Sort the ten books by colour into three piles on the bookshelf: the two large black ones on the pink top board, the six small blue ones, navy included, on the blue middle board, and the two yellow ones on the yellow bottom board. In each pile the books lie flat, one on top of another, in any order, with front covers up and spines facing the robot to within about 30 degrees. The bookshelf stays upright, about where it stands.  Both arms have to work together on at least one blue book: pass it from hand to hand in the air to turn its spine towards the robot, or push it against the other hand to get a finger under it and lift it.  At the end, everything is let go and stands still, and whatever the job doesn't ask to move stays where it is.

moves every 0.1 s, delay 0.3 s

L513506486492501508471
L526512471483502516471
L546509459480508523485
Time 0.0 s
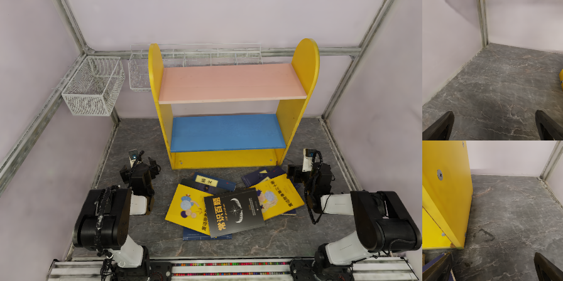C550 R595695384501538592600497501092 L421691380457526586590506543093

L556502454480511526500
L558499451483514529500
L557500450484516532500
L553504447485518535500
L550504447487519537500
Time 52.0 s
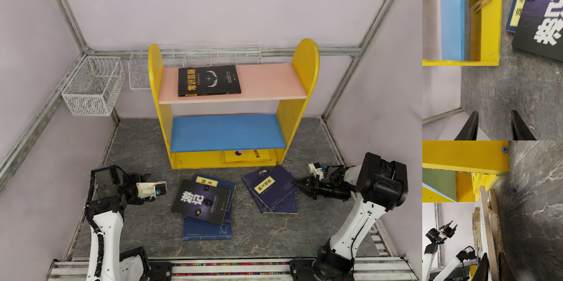C550 R588709367411523539524597496012 L445676350534561571508574433036

hold
hold
hold
R501501501
R501501501
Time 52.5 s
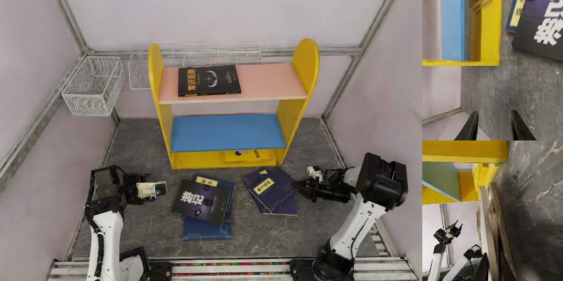C550 R587708364410522538519598490012 L445676350534561571508574433036

R501501502
R501500502
R501500502
hold
R503504502496501492540
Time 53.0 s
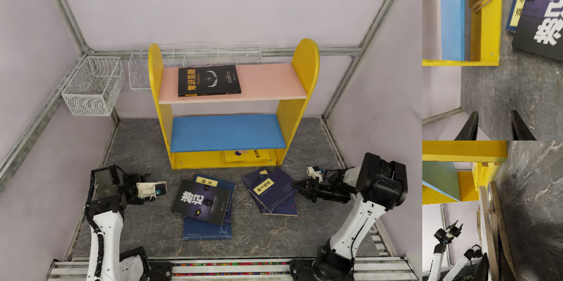C550 R587709364410522538519598490012 L445676350534561571508574433036

R505508502491501485540
R505508501490500479535
R505508500491499475508
R502508499493498476500
R499509498494498478500
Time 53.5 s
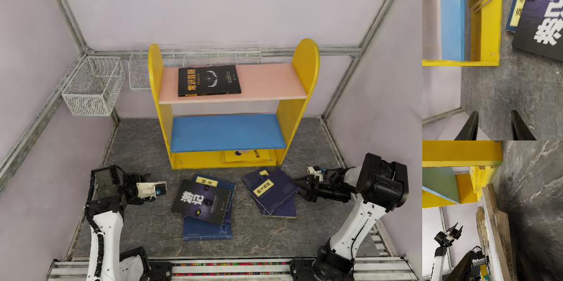C550 R588708365412528538523596485054 L445676350534561571508574433036

R501510498496499483500
R503510498498499487500
R504510499499500490500
R504510499500500491500
R503509499500499491500
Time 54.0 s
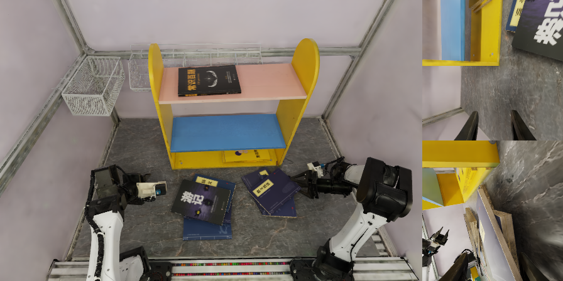C550 R587707366417543535538590480058 L445676350534561571508574433036

R503508499500499491500
R503506500501499492500
R502504500501499494500
R501503500501500496500
R501502500
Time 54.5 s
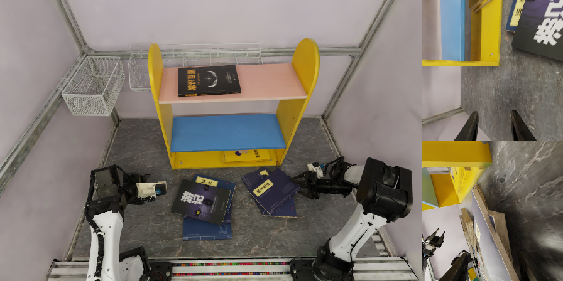C550 R588708365419547534543588480058 L445676350534561571508574433036

hold
hold
hold
hold
R498493497504498508460
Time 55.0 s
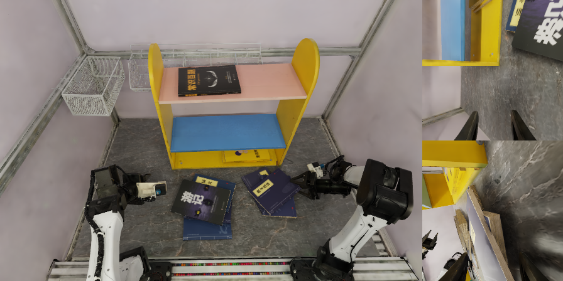C550 R588709365421550534546587480058 L445676350534561571508574433036

R497486493508497516460
R499483492510497521461
R502484492509498523482
R504489493508498519490
R507497490506498514494
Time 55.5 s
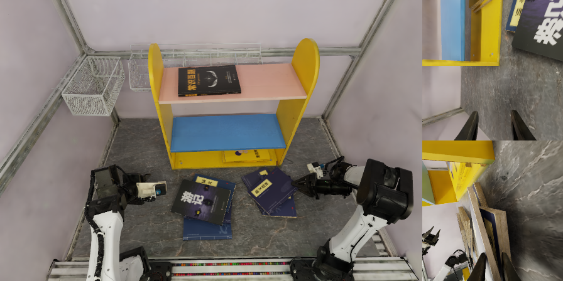C550 R587706364415539535536592486011 L445676350534561571508574433036

R507498497501501511495
R508498505495504509495
R496481507493505504495
R486465509492506501495
R475453508494506498495
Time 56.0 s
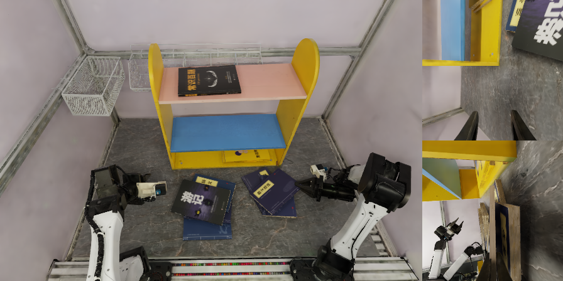C550 R589705363409522536521597492006 L445676350534561571508574433036

R468448509495505497495
R467454510494506498495
R468460512493508500495
R467465507495505501495
R467468502499502501495
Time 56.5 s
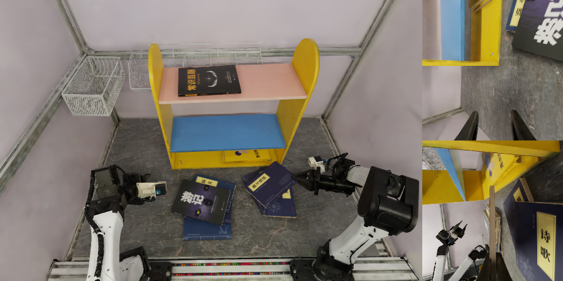C550 R579687364412529538527596490006 L445676350534561571508574433036

R480480502
R492491504
R501498506498503502495
R502500505
R502500504
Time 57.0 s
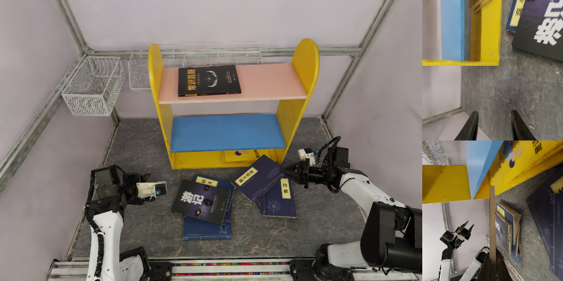C550 R566677363413531538528595487006 L445676350534561571508574433036

R502500504
R501499503
R501500502
hold
hold
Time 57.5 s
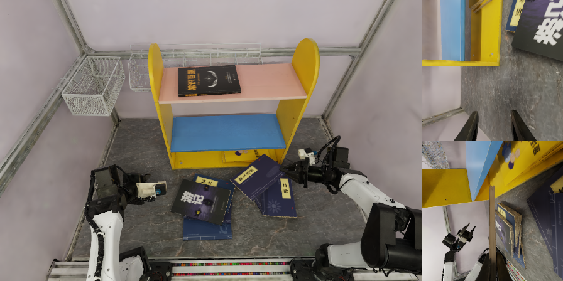C550 R567676364413531540527595485006 L445676350534561571508574433036

hold
hold
hold
hold
hold
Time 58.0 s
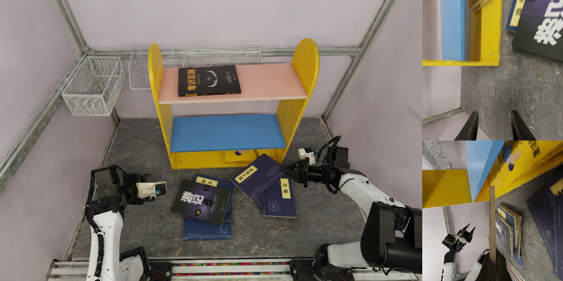C550 R567677364413531540527595485006 L445676350534561571508574433036

R491486512500507501495
R483473524500515502495
R470461533504520503495
R463451539509523504495
R465454548512528507495
R469460554512533509495
R475469561513537511495
R479476566513539512495
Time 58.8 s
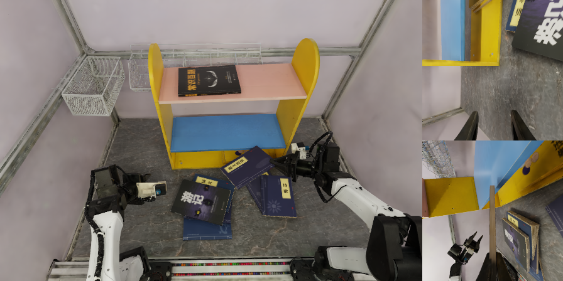C550 R553669370418528550523596484006 L445676350534561571508574433036

R485486570513538511495
R488487571514536510495
R495490563513531507495
R500496551510527505495
R508498535506521502495
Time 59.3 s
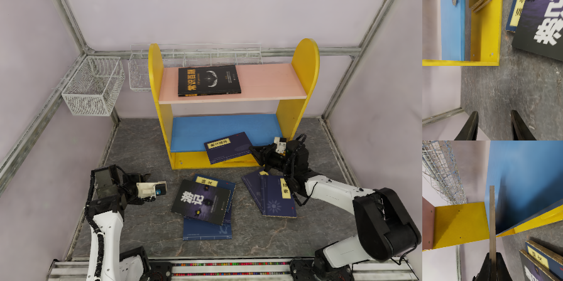C550 R537672388435520573511598484006 L445676350534561571508574433036

R511502526503516500495
R512500518502513500495
R511499514501511499495
R509498512501510499495
R509498511501510499495
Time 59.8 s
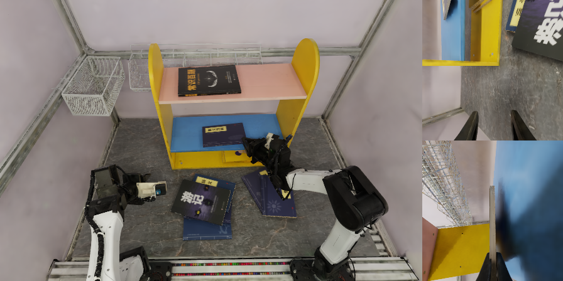C550 R534674398445514583506599488006 L445676350534561571508574433036

R509498511501510498495
R509498511501510498495
R509498510501508498495
R507498506501506499495
R505499504501504499495
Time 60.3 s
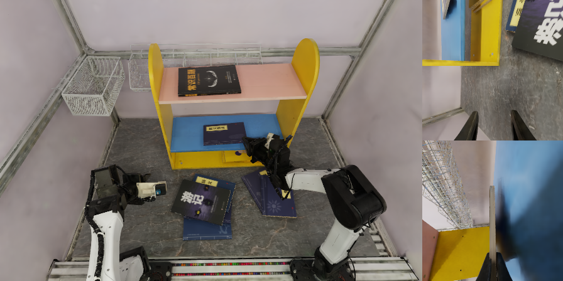C550 R535674399449514585505599487006 L445676350534561571508574433036

R502499502
hold
hold
hold
hold
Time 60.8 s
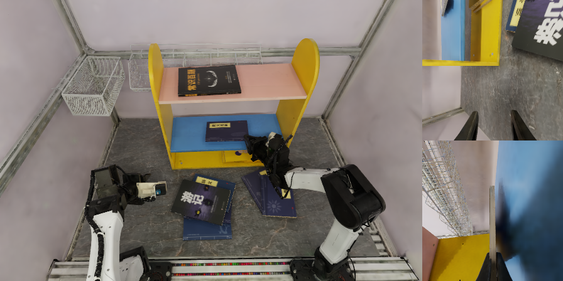C550 R537674401454513588506599488006 L445676350534561571508574433036

R501514496488499494529 L500500500500500500527
R503528493476499488529 L500500500500500500528
R503528492471499485521 L500500500500500500515
R503528489469499484500
R502519490472499486500
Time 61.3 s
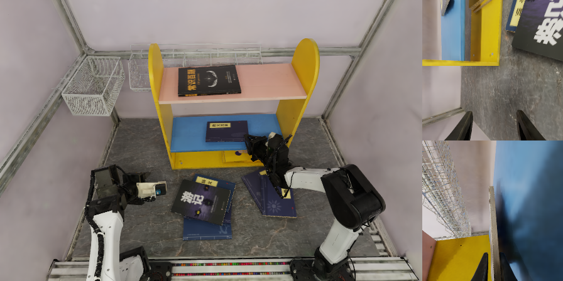C550 R537675402455520587509598482033 L445676350534561571508574433063

R500513491475499488500
R505509482481498491500 L502507498500501503500
R509506474487498494500 L503513497500501507500
R514509463490497495500 L509524492499504510500
R518506455491497495500 L513530489500505512500
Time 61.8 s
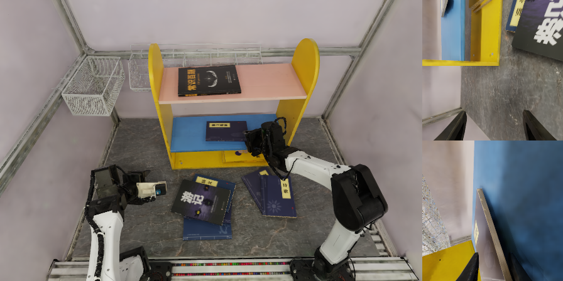C550 R537675403461548579523588458034 L445676350534562571507574433063

R524507440492492493500 L515535487500507513500
R529507430493488490500 L515537486501508514500
R539506424495483488500 L514535486502509514500
R546503426497479488500 L514534486503509514500
R557502433499480489500 L515532487504509512500
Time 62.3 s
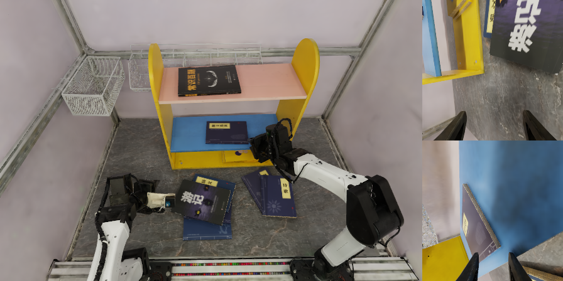C550 R544676388462557573532582453034 L453689343535568564492570429063

R561505436500480489500 L515531487504509511500
R561509436501483490500 L511528489503507509500
R558510436502485492500 L508525490502505508500
R551509447502492495500 L505514492503504506500
R544506459503499497500 L505505493504504503500
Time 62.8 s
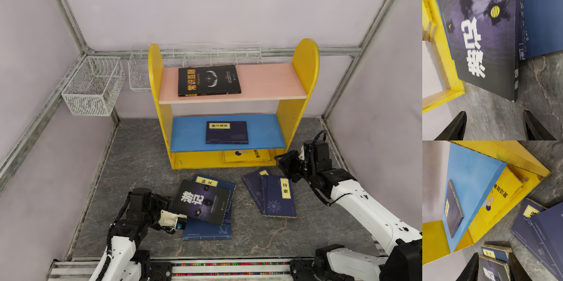C550 R571673367463561570551576460034 L462704335536573558471568433063

R519506473502497500500 L501499498504501502500
R500507482500494502500
R489506489499492504500 L497504498
R488505492499494504500 L497504498
R490504493499495504500 L497504498
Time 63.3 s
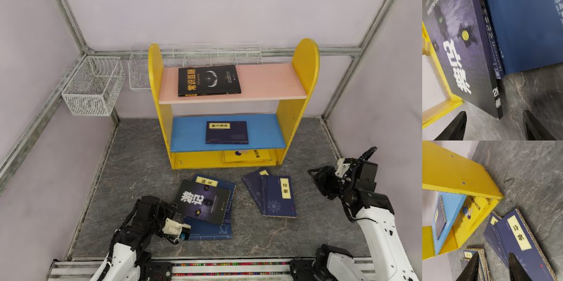C550 R592673355471561574556574461034 L465707332536572559464569437063

R490503494500496504500 L498503498
R493503494500497504500 L499501499
R495502496500498503500
R497499498
hold
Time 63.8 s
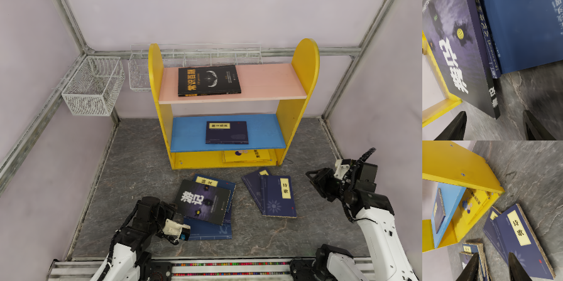C550 R590675353466561572556574463034 L464708332535573559464568436063

hold
hold
hold
hold
L506495510505499497500
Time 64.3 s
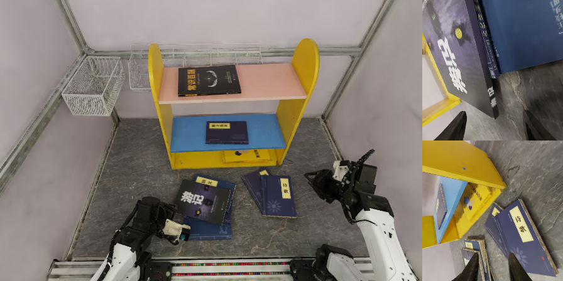C550 R589675353464560571555575465034 L464708332534573558464568436063

L512490520510498495500
L515491524510499495500
L515492526509499496500
L514489529511499495500
L515486532513499494500
L512494526511499495500
L509503519507499497500
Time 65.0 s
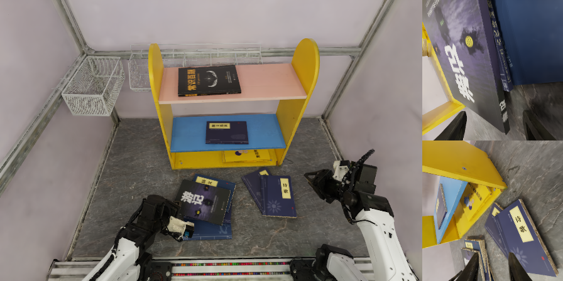C550 R589675353464560571555575465034 L468709336537571560465571439063

L506502512505499497500
L503498509505499498500
L501499504
hold
hold
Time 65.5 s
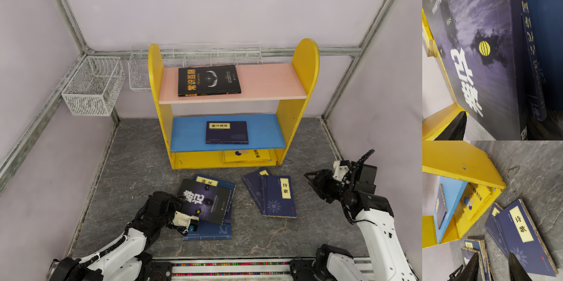C550 R589675353464560571555575464034 L471710342539566565468575442063

hold
hold
hold
hold
hold
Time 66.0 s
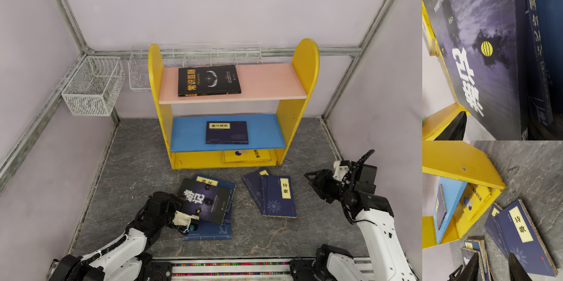C550 R589675353464560572555575464034 L472710343539565566468576443063

L499494496502501498460
L498486493504501496460
L500472496509501493460
L501467496511502493473
L500477491507503495482
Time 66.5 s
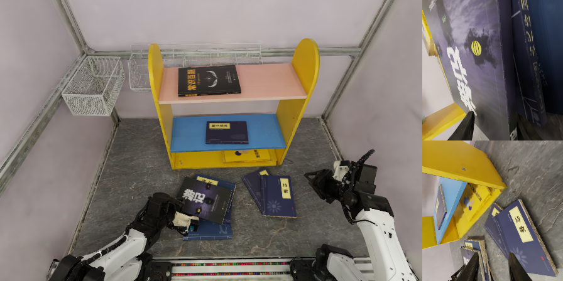C550 R589675353464560572555575464034 L471709342539563567470578445027

L497494484501504499491
L498485486500503500492
L500466491503502499492
L504438496508502497492
L507411502515501493492
